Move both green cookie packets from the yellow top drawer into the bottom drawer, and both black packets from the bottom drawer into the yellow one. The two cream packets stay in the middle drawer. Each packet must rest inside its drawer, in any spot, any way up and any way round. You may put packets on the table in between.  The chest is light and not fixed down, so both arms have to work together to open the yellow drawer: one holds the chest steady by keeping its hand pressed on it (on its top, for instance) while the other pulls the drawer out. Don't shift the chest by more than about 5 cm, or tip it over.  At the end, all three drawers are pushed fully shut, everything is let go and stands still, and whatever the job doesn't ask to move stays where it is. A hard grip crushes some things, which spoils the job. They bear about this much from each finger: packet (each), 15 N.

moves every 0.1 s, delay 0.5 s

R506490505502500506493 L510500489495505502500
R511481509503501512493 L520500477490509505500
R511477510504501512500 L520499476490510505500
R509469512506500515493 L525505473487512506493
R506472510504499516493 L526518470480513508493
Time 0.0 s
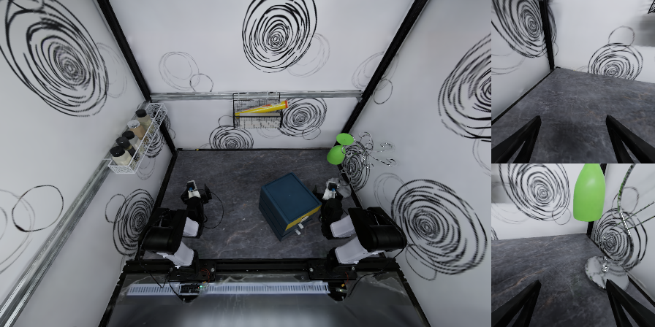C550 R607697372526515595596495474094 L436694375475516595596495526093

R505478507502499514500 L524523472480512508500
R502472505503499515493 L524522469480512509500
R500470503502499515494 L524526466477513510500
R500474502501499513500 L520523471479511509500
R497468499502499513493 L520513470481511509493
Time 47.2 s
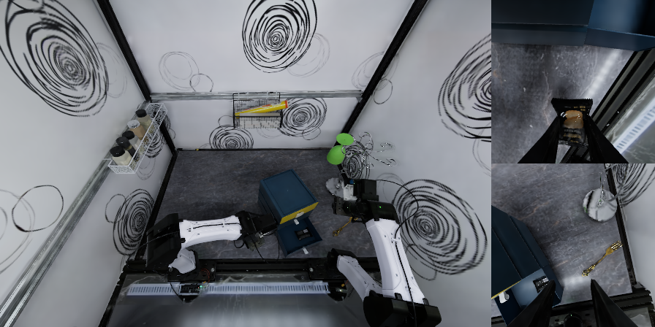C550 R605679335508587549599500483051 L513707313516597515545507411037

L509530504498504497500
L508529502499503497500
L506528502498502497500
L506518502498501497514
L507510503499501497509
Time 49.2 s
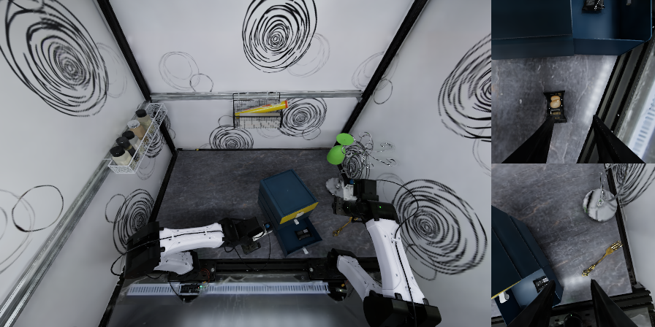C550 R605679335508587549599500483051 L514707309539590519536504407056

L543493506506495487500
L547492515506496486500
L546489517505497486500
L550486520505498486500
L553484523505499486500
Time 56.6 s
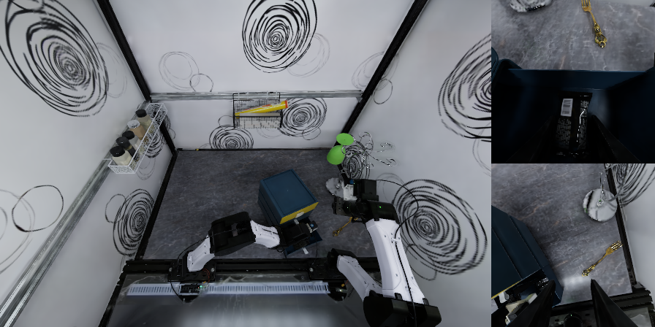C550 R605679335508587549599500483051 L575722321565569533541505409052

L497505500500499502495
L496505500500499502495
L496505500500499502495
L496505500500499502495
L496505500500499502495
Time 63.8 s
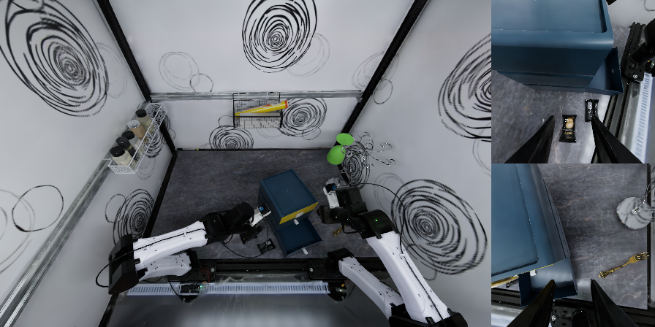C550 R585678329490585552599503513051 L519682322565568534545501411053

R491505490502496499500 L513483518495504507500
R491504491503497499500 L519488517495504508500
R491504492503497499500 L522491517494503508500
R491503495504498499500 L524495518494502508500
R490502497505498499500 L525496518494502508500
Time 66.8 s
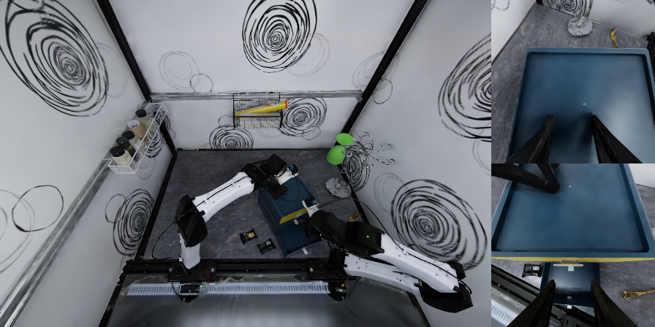C550 R564680321474575561592500540051 L545669355554580526543501410053

L495512493497501505500
L495512494497501505500
L496511494497501504500
L496511494497501504500
L496511494497501504500
L496511494497501504500
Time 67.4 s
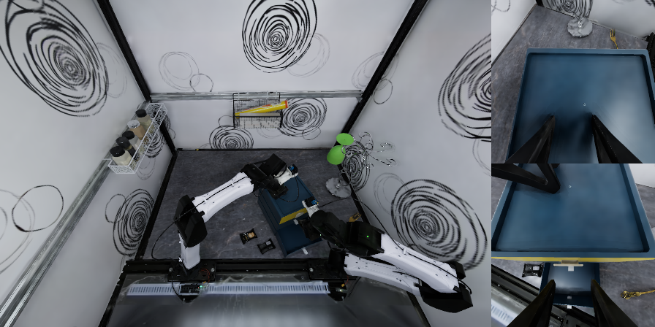C550 R564680321474575561592500540051 L545669355555579527543501410053

L496511495497501504500
L496511494497501504500
L496511494497501504500
L496511494497501504500
L496511494497501504500
L496511494497501504500
R495501505500500500507 L496511494497501505500
R492502508500500500507 L496511495497501505500
R490503510 L496511495497501505500
R490501511 L496511494497501505500
R492499511 L496511494497501504500
R492497511 L496511494497501504500
R492497511 L496511494497501504500
R492497511 L496511495497501505500
R493497510 L496511494497501505500
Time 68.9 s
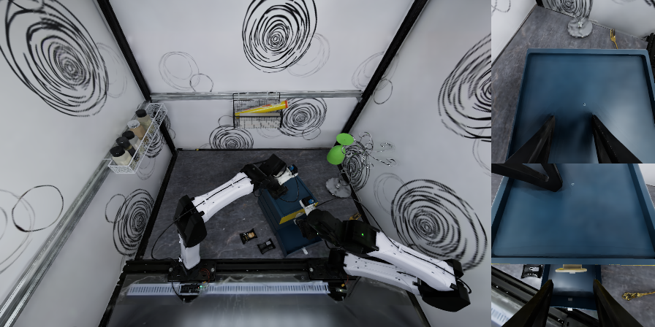C550 R562681323475576560592499539058 L545669355555579527543501410053

R495496507 L496511494497501505500
R496495504 L496511494497501505500
R497495503501499502491 L496511494497501505500
R497495503502500502491 L496511494497501504500
R497495503502500502490 L496511494497501505500
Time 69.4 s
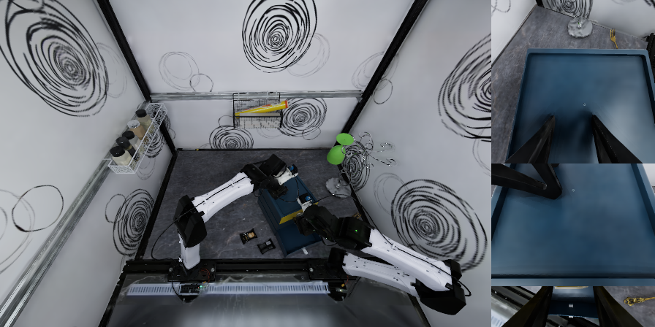C550 R560682326475576560592499539058 L545669355555579527543501410053

R498495503502500502495 L496511494497501505500
R498495503 L496511495497501505500
R498495503 L496511494497501505500
R498496503 L496511494497501505500
R498496503 L496511494497501505500
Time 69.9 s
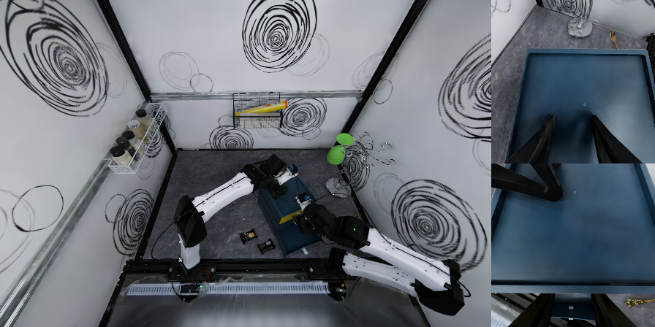C550 R560682327475576560592499539049 L545669355555579527543501410053

R498496503501501501491 L496511494497501504500
R498496502501501501491 L496511494497501504500
R498496502501500501482 L496511494497501505500
R496496502501500502482 L496511494497501505500
R496496502501500502482 L496511495497501505500
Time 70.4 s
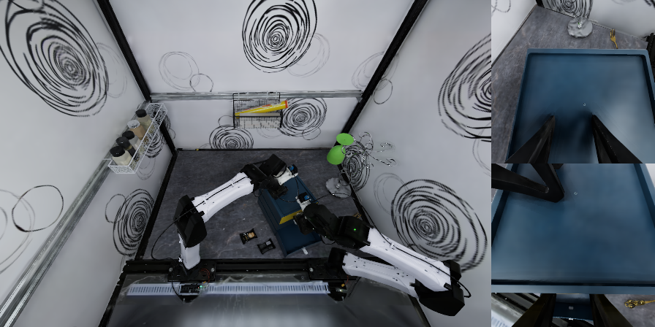C550 R560682327474576560592499540045 L545669355555579527543501410053

R496496501501500502491 L496511494497501505500
R497496501501500502491 L496511494497501504500
R497496502501500502491 L496511494497501504500
R497497502 L496511494497501505500
R497497502 L496511495497501505500
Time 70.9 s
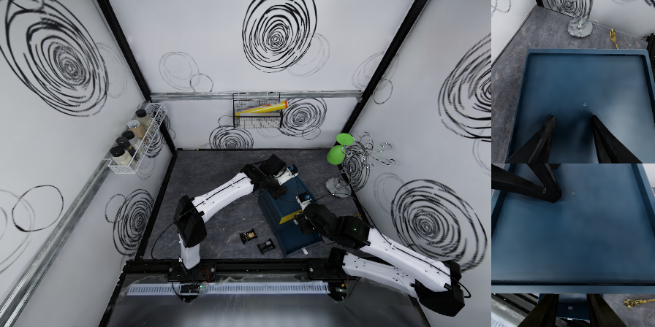C550 R560682327475576560592499539038 L545669355555579527543501410053

R497497501 L496511495497501505500
R497497502 L496511494497501505500
R497497501 L496511494497501505500
R497497502 L496511494497501505500
R497497501 L496511494497501504500
R498497502 L496511494497501505500
R497497502 L496511494497501505500
R498497502 L496511494497501505500
R497497501 L496511494497501505500
R497497501 L496511494497501504500
R500498496 L496511494497501504500
R504498490500500501490 L496511494497501505500
R509499480498500500490 L496511494497501505500
R513501470495500498490 L496511494497501505500
R518502461491499497490 L496511495497501504500
R523504456488499495490 L497511496497500504500
R526504455486500494490 L497511497497500504500
R527505456485500493490 L497510499498500504500
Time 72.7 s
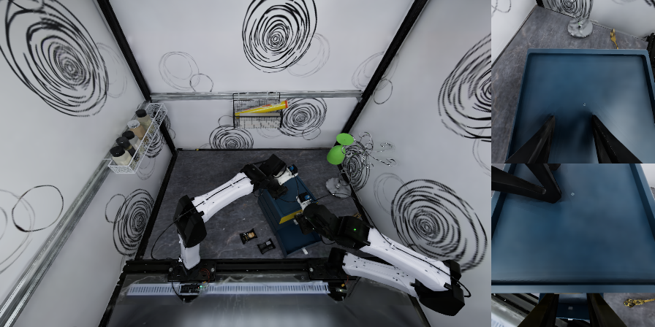C550 R560682327476575561592499538038 L545669355555579527543502410053

R527505462485499493490 L496510504498498503500
R527507465485499492490 L495510508498497503500
R527508468485499491490 L494510511499496503500
R527508469485499491490 L494510511499495503500
R526507473486500492490 L494510511499495502500
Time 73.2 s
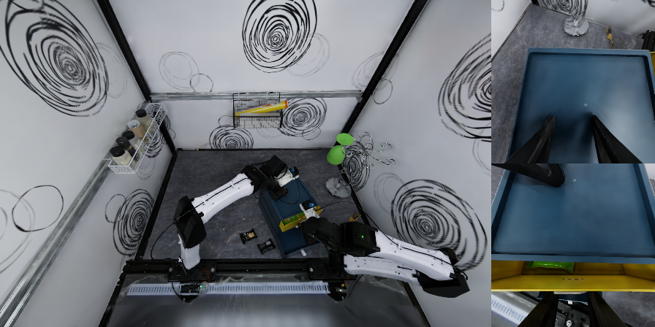C550 R562681317477578558593500538038 L546669351555580524539501408053

R526508475486500492490 L494510512499495502500
R526509475486500492490 L495510511499495502500
R526509475486500492490 L495510510499495502500
R526510475486500492490 L495510510499495502500
R525511475486501492490 L495510508499496502500
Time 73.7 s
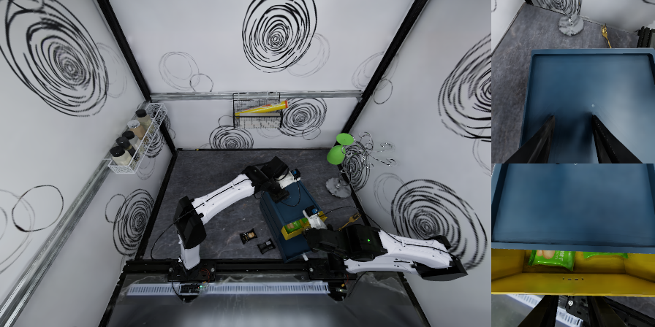C550 R564681309478582552592501539038 L546669349555580522536501407053

R524511477486501492490 L495509507498496502500
R523511480487501492490 L495510506498497503500
R522511482488501492490 L495509506498497503500
R522511483489501492490 L495509506499497503500
R521511484489501493490 L495510506498497503500
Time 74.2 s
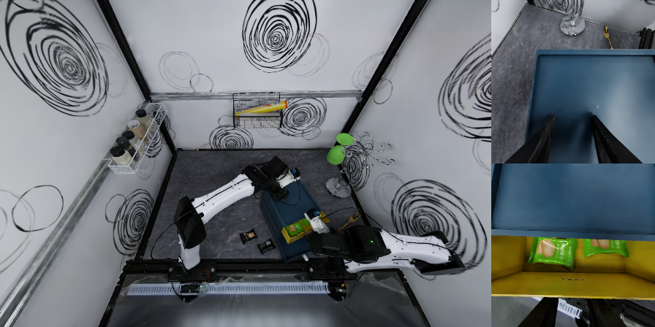C550 R566681305478585548592501539038 L546669350555580523538501407053

R521511484489501493490 L495509506498497503500
R520511486490501493490 L495509506498497503500
R519509489492502493490 L495509506498497503500
R517508492494502494490 L495510505498497503500
R515506496497503495490 L494510505498497503500
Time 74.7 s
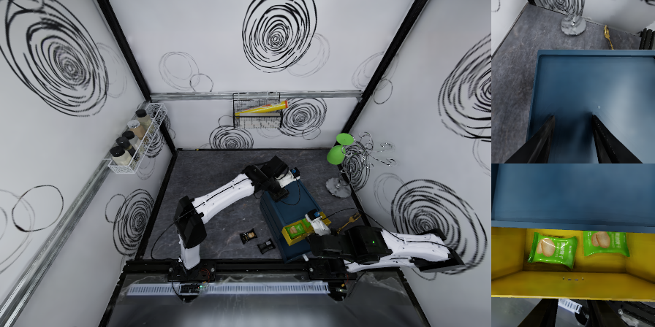C550 R567681304479586546592501540038 L546669351555580523538501408053

R513506498498503495490 L494510505498497503500
R512505500499503495490 L494510504498497503500
R510505501500502495490 L493510504498497503500
R508504502501502496490 L493510504498497503500
R507503503501502496490 L493511504498497503500
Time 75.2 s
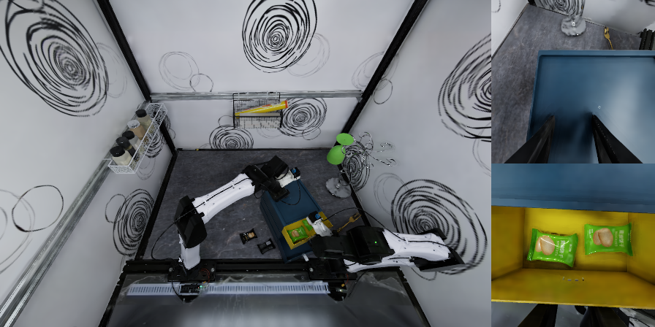C550 R569682300480590539591503541038 L546669351556580524538501408053

R507503503501502496490 L493511504498497503500
R507503503502502496490 L493511504498497503500
R507503503502502496490 L493511504498497503500
R507503503502502496490 L493511504498497503500
R507503503502502496490 L493511504498497503500
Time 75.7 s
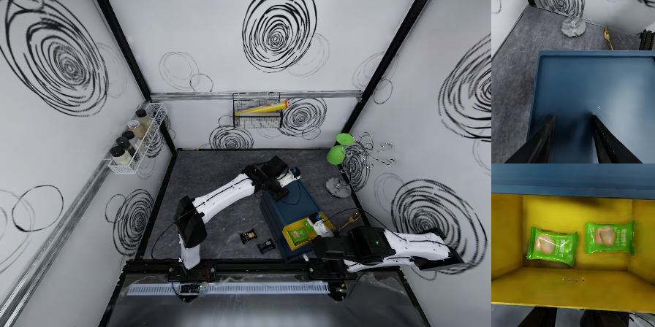C550 R569682299480591536591504541038 L546669351556580524538501408053

R507503503502502496490 L493511504498497503500
R507503504502502496490 L493511504498497504500
R507503504502501496490 L493511504498497504500
R503501502501501498490 L495508504497497503500
R500499500500500500490 L497505503497497503500
L499502503496497503500
L501499503496497502500
